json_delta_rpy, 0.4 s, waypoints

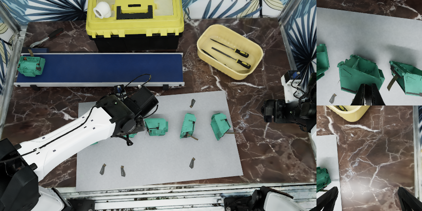R 283 -376 148, 43 -1 -90, -1 -100 1, 92. L 256 100 102, 27 7 -96, 20 -98 -1, 13. Camera -4 6 871, 39 -1 -92, -2 -100 0

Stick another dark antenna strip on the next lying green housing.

{"right": {"position": {"x": 0.5, "y": 0.2, "z": 0.9}, "rotation": {"roll": 0.2, "pitch": 0.1, "yaw": -0.1}, "grip": 1.00}, "left": {"position": {"x": 0.0, "y": -0.4, "z": 2.3}, "rotation": {"roll": 0.1, "pitch": -1.1, "yaw": -0.3}, "grip": 0.10}}
